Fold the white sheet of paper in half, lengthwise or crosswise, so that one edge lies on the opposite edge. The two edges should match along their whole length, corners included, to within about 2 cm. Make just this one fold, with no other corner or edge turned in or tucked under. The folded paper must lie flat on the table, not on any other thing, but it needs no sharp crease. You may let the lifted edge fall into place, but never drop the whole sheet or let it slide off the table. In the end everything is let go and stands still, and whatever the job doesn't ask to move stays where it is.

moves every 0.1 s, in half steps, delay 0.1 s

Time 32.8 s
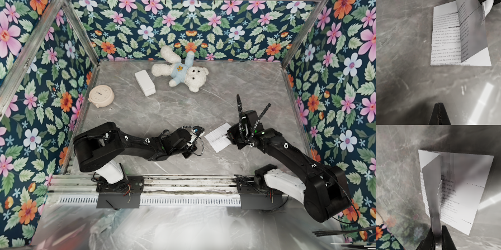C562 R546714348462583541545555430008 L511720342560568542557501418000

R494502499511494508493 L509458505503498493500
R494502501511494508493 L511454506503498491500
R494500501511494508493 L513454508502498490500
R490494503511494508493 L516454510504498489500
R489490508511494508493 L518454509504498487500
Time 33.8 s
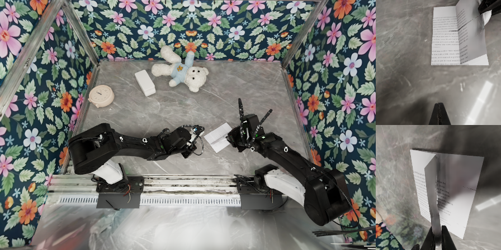C562 R547717346460581542545557432008 L510718342559569542557501418000

R496496503 L502494502
R498498500
hold
hold
hold
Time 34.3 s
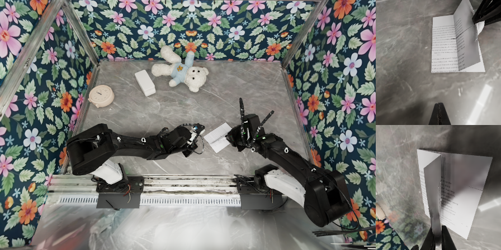C562 R546716347457579544545561434008 L511715342561567543557500418000

R500500500500502500523 L502500500500500500530
R500500500500500500523 L502500500500500500530
R502500500500502498517 L502500500500500500521
hold
hold
hold
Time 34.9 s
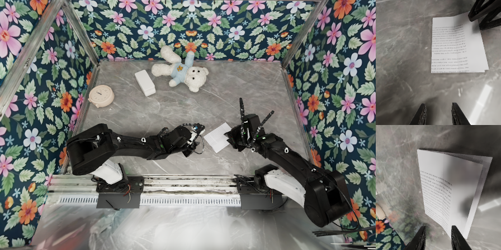C562 R546716347457579544545561434030 L511714343561567543557500418029

R502484498495502497520 L500502500500500500520
R504466497491502495520 L500502500500500500520
R504446497489500494511 L498502500500500500511
R502434500491500493500
R505444493489500492500
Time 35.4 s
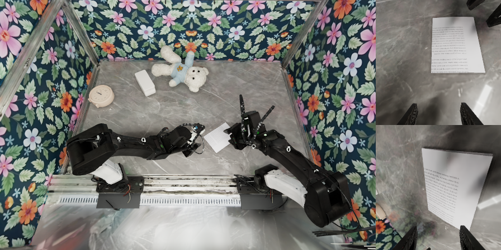C562 R546711348458580542545559433049 L511714343561567543557500418049

R508462487486500490500
R508480487486500490500
R508484487488500490500
R507486491491500491500
R505480493493500493500
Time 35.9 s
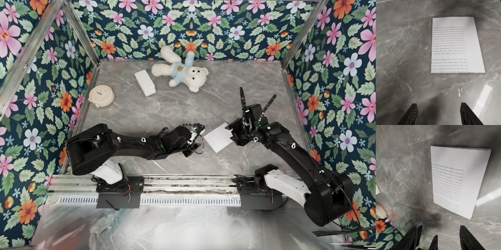C562 R546704347460584538547554430049 L511714343561567543557500418049

R504478497493500493500
R504478497493500493500
R504478497493500493500
R504482497495500495500
R504488497495500495500
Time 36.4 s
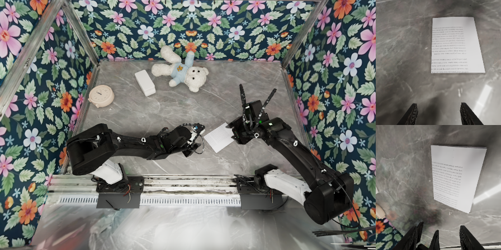C562 R546700346462585536548551428049 L511714343561567543557500418049

R504494497
R502494500
R500492502
R501492504
R501494504
